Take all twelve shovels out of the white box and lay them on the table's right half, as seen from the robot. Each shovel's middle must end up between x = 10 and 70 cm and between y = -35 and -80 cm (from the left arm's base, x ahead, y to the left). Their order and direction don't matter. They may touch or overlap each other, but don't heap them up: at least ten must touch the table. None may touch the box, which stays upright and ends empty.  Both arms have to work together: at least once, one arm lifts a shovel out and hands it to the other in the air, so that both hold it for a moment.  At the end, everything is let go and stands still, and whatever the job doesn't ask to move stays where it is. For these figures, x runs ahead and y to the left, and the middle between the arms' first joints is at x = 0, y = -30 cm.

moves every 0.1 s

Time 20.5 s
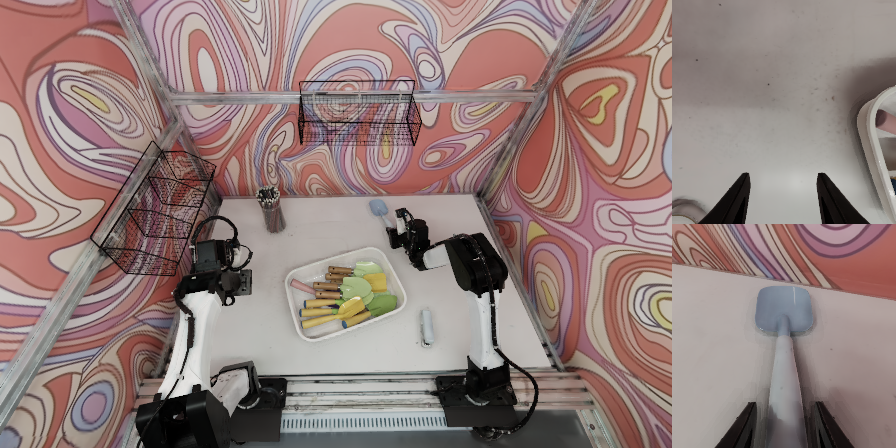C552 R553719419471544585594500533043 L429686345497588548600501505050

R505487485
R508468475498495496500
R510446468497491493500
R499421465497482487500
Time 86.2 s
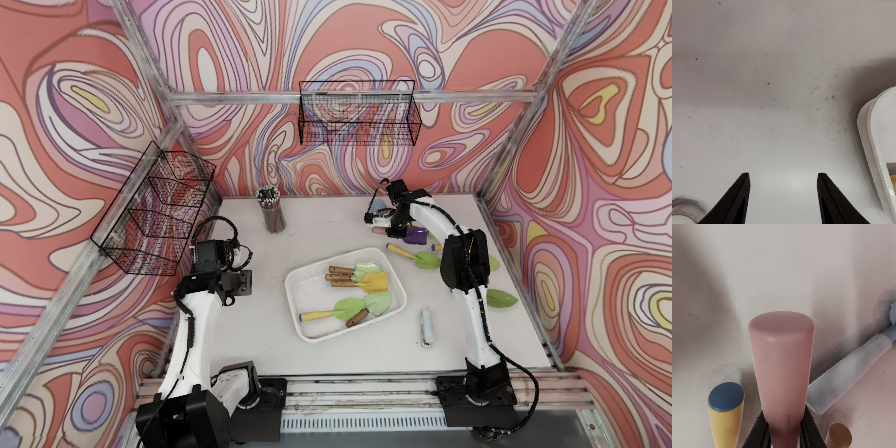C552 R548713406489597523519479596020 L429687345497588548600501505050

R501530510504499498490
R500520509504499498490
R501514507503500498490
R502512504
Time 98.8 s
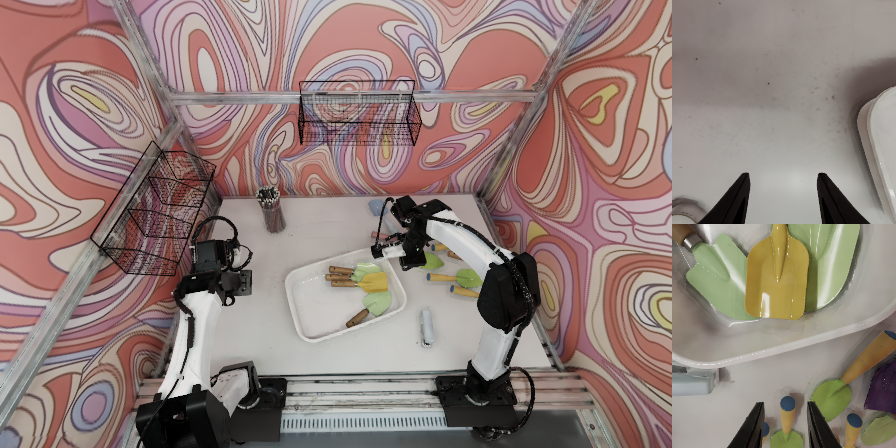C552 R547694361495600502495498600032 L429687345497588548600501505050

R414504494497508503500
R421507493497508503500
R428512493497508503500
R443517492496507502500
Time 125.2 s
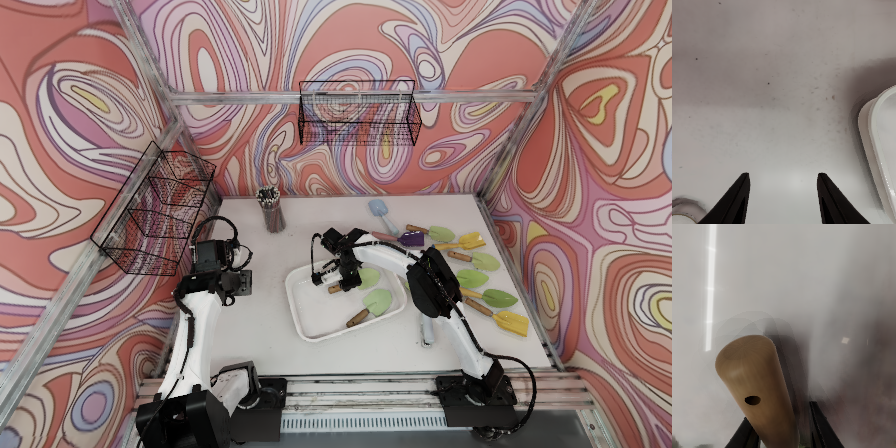C552 R504722358492600498476501597028 L429687345497588548600501505050

R500498500500500501466
R500498499500500501480
R500498500500499501480
R500498500500499501480
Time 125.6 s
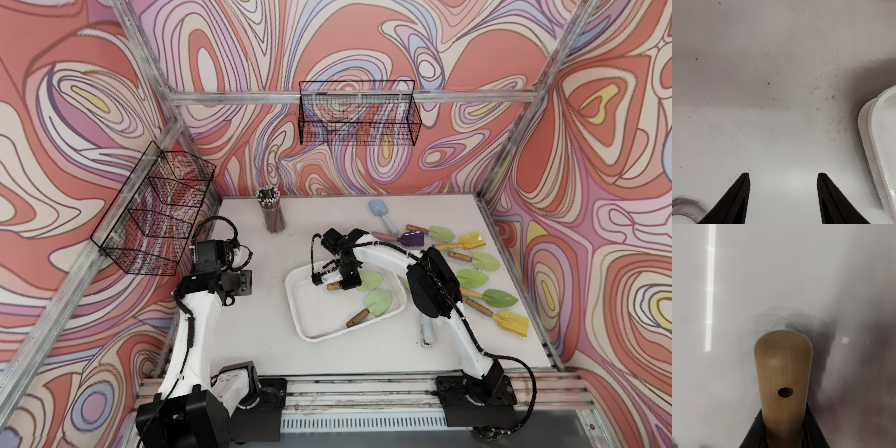C552 R504722358492600498476500597022 L429687345497588548600501505050

R499489499
R499480499
R498463498500501500490
R496446498
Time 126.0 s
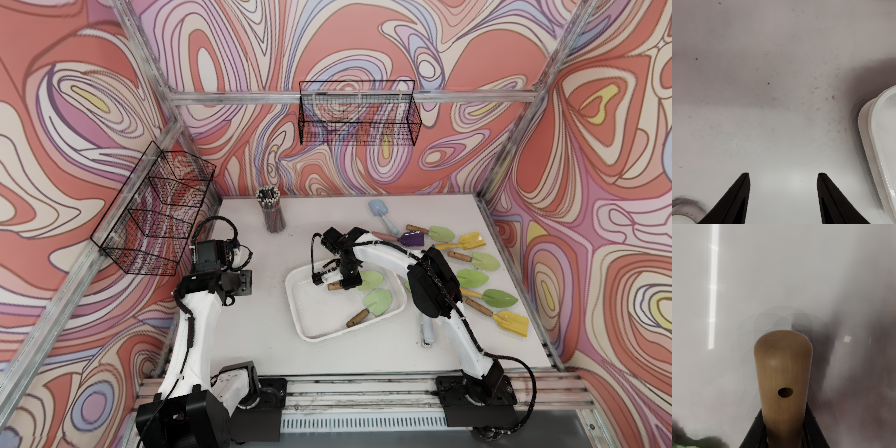C552 R505719358493600497476501597022 L429687345497588548600501505050

R496425498501507501490
R501415493500512500490
R527420483498519497490
R551430474497524495490
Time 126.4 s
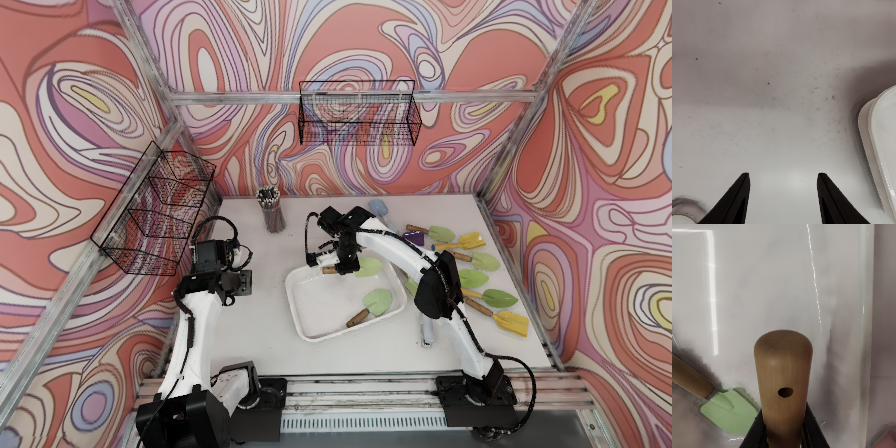C552 R504696358489599501486498599022 L429687345497588548600501505050

R578461468495527493490
R589484471497528494490
R593504480499529496490
R585512489503529498490
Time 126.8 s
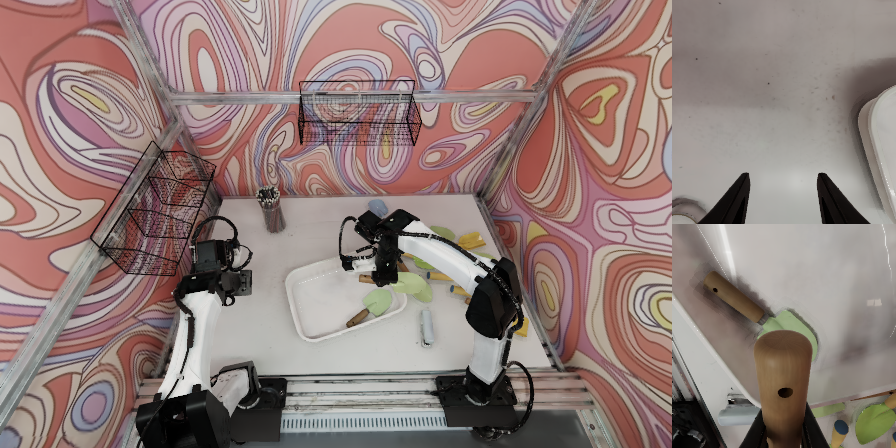C552 R533691344497600494513506599022 L429687345497588548600501505050

R577515493505528499490
R574514493506527499490
R575514493506526499490
R578514492505525499490
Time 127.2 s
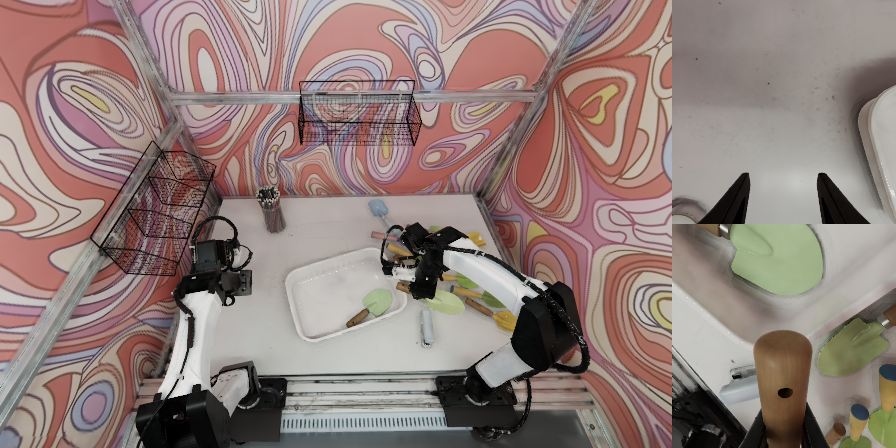C552 R560697337497600496541505591022 L429687345497588548600501505050

R580515490504525498490
R580515488504524497490
R578518487503521496490
R576520487502519496490
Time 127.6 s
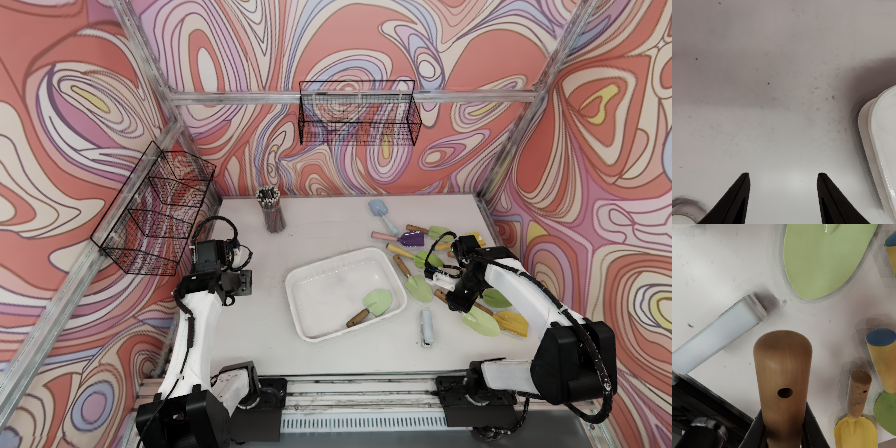C552 R587703331498600498568503573022 L429687345497588548600501505050

R565527490502515496490
R555533493502511496490
R537536498502505496490
R526535504503502497490
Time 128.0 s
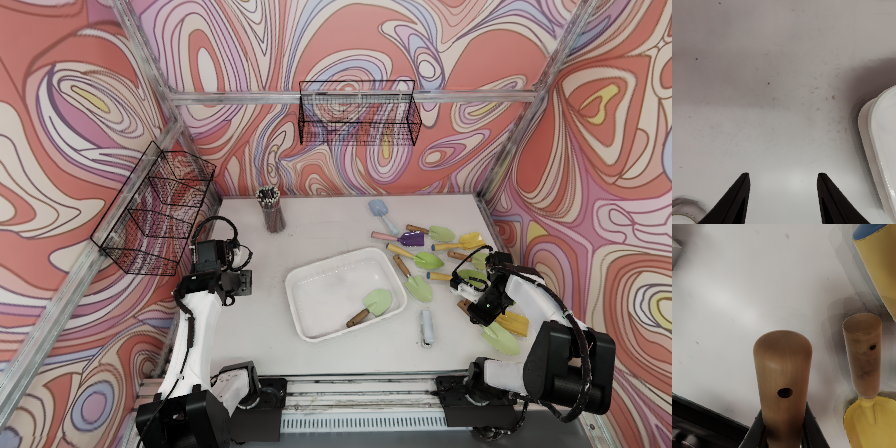C552 R602713325499600497579503561022 L429687345497588548600501505050

R517529508503500497490
R512523509503500497490
R509512509503499497490
R507506508502500498490
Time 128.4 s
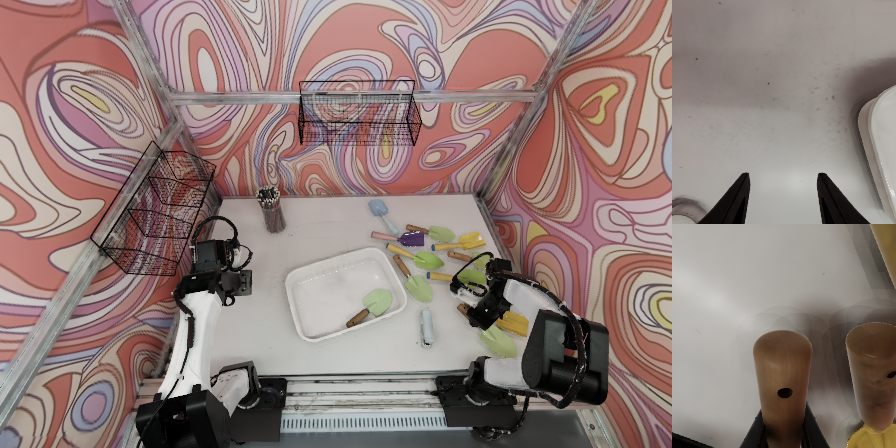C552 R604720326500600499579501561022 L429687345497588548600501505050

R507503505
R506502502
R505502501
R504502500
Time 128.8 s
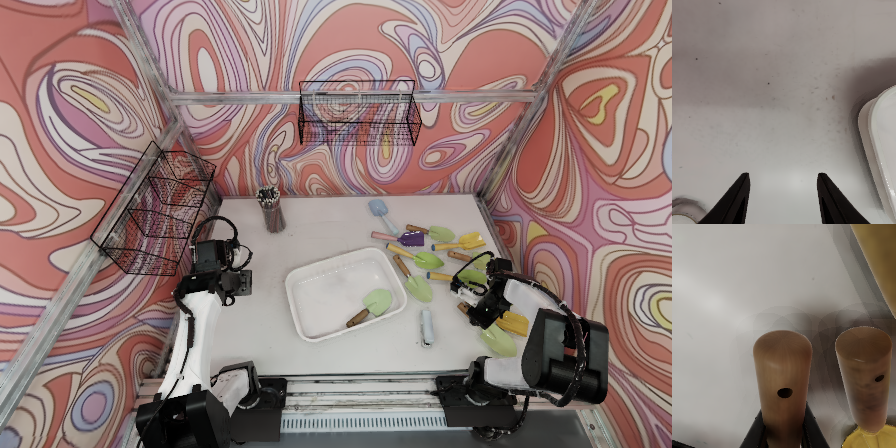C552 R605720327500600500579500561022 L429687345497588548600501505050

R504501500
R504500501
R503499502
R501499502
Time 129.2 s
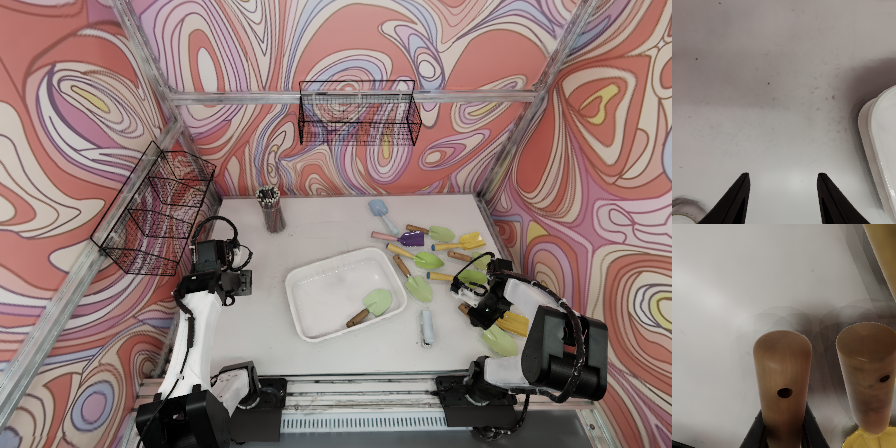C552 R606721326501600498579500561022 L429687345497588548600501505050

R501499502
R500498502
R500498502
R500498502
R500498502
R500499502
hold
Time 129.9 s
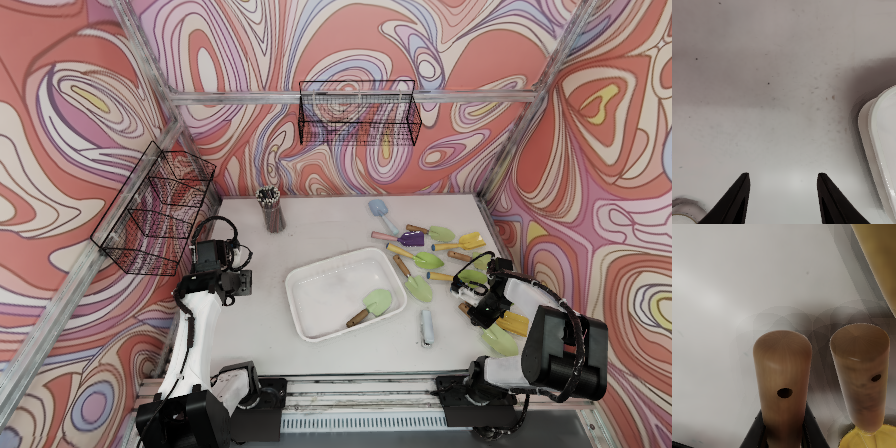C552 R606720327501600499579500561022 L429687345497588548600501505050

hold
R500499500500500500514
R500499500500500500512
R499491499500499500510
R499483498
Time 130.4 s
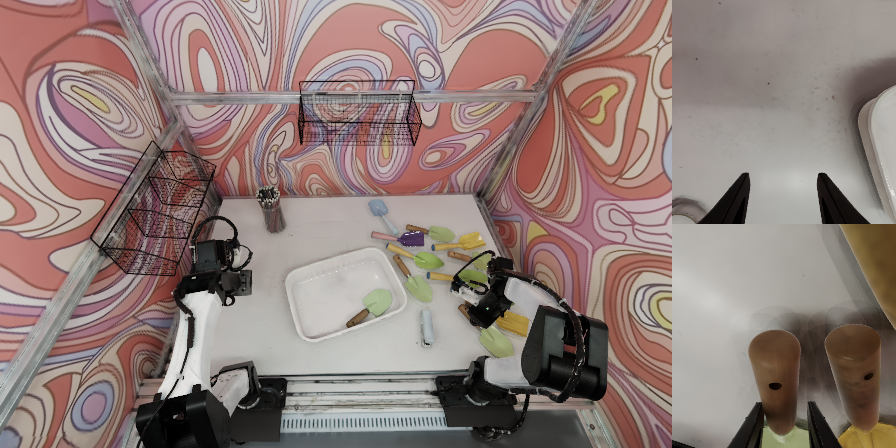C552 R606719327501600499579499561033 L429687345497588548600501505050

R498465496499495501500
R497451494498491501500
R486438491495481503500
R475432486491472505500
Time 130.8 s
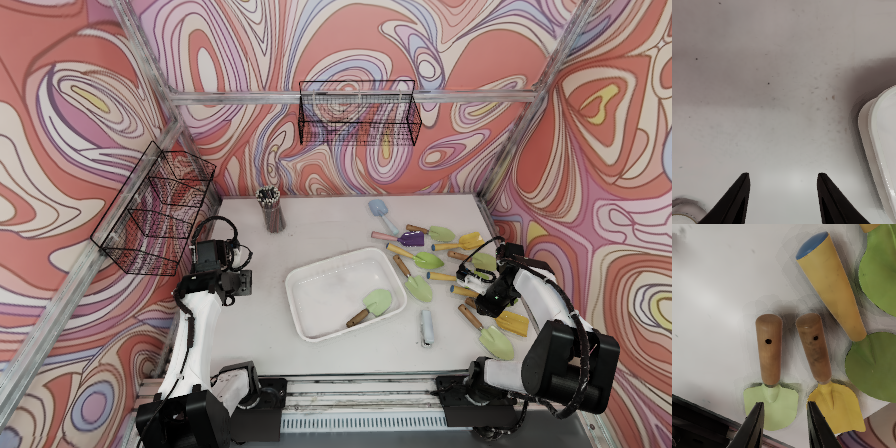C552 R606703331502600503573496568033 L429687345497588548600501505050

R451445484488465506500
R432460483486462507500
R419483483484462508500
R417497488483465508500
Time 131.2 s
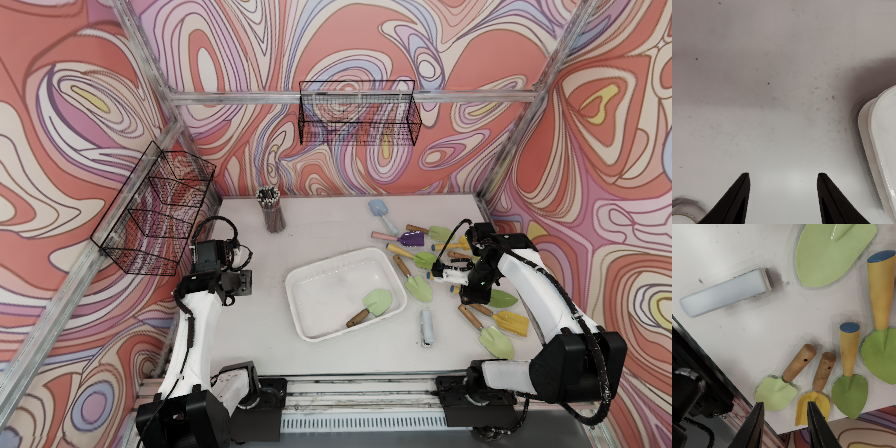C552 R585690332499600496537504593033 L429687345497588548600501505050

R419505494485468507500
R419506499488469506500
R419505501490470507500
R419505502490469507500
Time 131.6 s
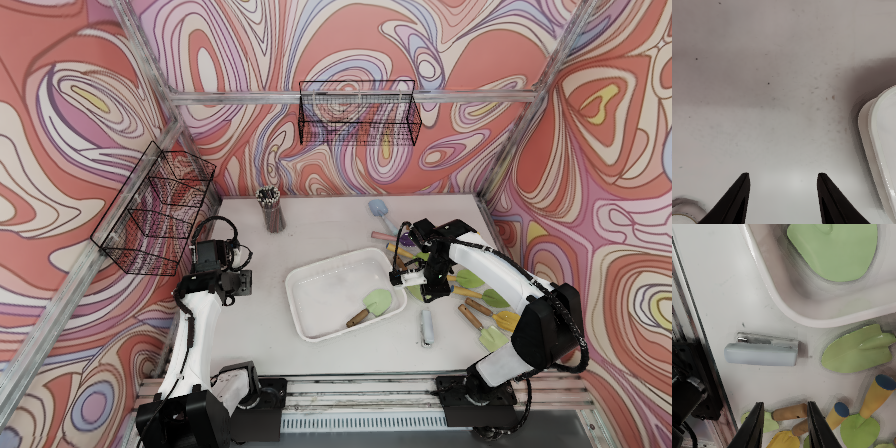C552 R558692335499599486499514599033 L429687345497588548600501505050

R420507502489469507500
R422508501489467506500
R430513498489468506500
R439516495489470505500
